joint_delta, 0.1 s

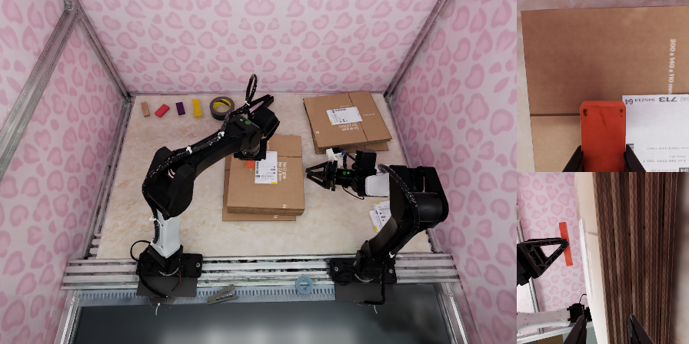R joints 0 100 32 23 -69 48, 309 -146 81, 24 94 -26, -8 -24 -97, 32. L joints -39 110 92 -56 -12 -36, 355 63 116, 32 1 -95, -1 -100 -1, 29. Camera -158 34 941, 48 0 -88, 3 -100 1

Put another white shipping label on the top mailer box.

R500500500501500500499 L608437415550535629484
